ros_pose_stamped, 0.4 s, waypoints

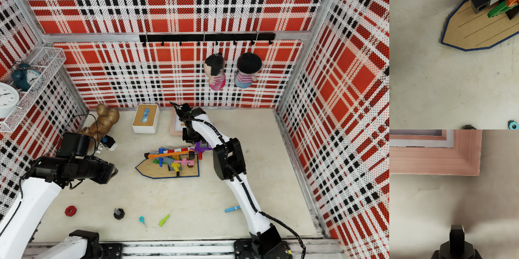R 493 -61 35, 22 0 -98, 0 -100 0, 21. L 236 243 214, 45 -21 -87, -43 -90 0, 43. Camera -133 -64 879, 64 0 -77, -1 -100 -1
right_pose: {position: {x: 0.4933, y: -0.0608, z: 0.0348}, orientation: {x: -0.994, y: -0.001, z: -0.109, w: 0.001}}
right_gripper: {position: 0.0211}
left_pose: {position: {x: 0.2357, y: 0.2430, z: 0.2144}, orientation: {x: 0.943, y: -0.214, z: 0.249, w: 0.056}}
left_gripper: {position: 0.0426}

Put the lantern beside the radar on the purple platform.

right_pose: {position: {x: 0.4905, y: -0.0560, z: 0.0844}, orientation: {x: -0.992, y: 0.000, z: -0.126, w: 0.011}}
right_gripper: {position: 0.0000}
left_pose: {position: {x: 0.2360, y: 0.2406, z: 0.2211}, orientation: {x: 0.940, y: -0.215, z: 0.260, w: 0.052}}
left_gripper: {position: 0.0424}
